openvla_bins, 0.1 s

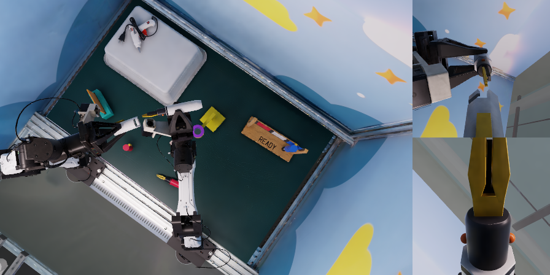R -79 -78 896, -2 -52 -85, 20 83 -51, 26. L -237 -21 881, 94 -34 6, -11 -45 -89, 27. Camera 1471, 0 -7 -100

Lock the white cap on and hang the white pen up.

128 128 127 129 128 128 0 128 128 128 128 128 128 0
